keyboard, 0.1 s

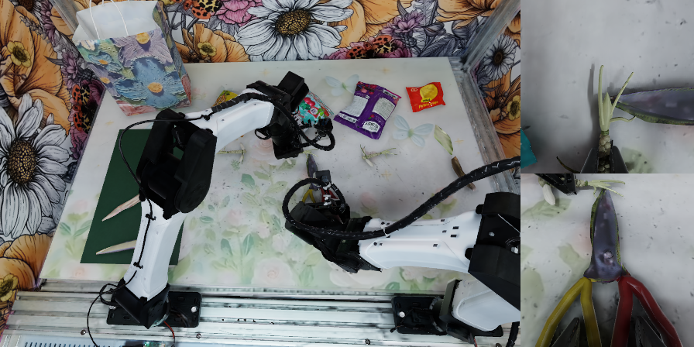R 104 687 260, -1 68 73, 100 -6 7, 43. L 46 685 408, 29 96 3, 13 0 -99, 10. Camera 702, -6 89 45, 100 6 0

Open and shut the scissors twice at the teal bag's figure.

R> z41 L> x2
